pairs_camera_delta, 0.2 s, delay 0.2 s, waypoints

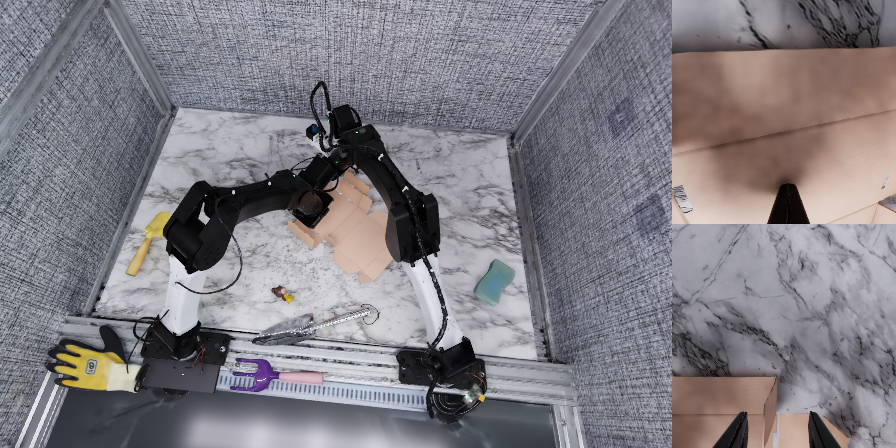R -21 -158 1030, -35 13 93, 67 -66 35, 37. L -42 -28 1028, 23 21 95, 64 -77 2, 0. Camera 915, 2 -46 -89

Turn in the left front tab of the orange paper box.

R: position x=-2 y=+14 z=+24 rotation rx=-1.9 ry=+1.0 rz=-0.6 grip=-9 | L: position x=-12 y=+23 z=+13 rotation rx=-3.5 ry=-3.1 rz=+1.2
